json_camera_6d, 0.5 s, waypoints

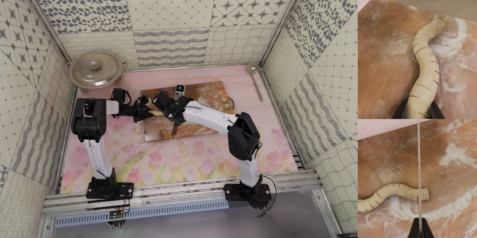R 2 -44 965, 11 -15 98, 99 14 -9, 3. L -150 -32 1073, 84 8 53, 24 84 -50, 26. Camera 944, 2 -51 -86
{"right": {"position": [0.002, -0.044, 0.965], "rotation": [0.128, -0.979, -0.158, 0.986, 0.143, -0.087], "gripper": 0.003}, "left": {"position": [-0.150, -0.032, 1.073], "rotation": [0.483, -0.544, -0.686, 0.238, 0.835, -0.495], "gripper": 0.026}}

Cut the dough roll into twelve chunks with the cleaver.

{"right": {"position": [0.001, -0.040, 0.971], "rotation": [0.126, -0.979, -0.158, 0.986, 0.141, -0.086], "gripper": 0.000}, "left": {"position": [-0.150, -0.032, 1.073], "rotation": [0.483, -0.544, -0.686, 0.238, 0.835, -0.495], "gripper": 0.025}}
